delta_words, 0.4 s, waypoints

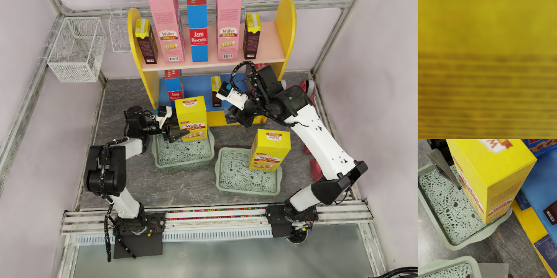R 60 660 443, -62 73 28, 38 -2 92, 22. L -111 796 493, 98 4 18, 18 -2 -98, 81. Camera 992, -1 88 47, 100 2 0

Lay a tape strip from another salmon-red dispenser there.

R left 1 tipaway 0 close 6 L right 0 close 32
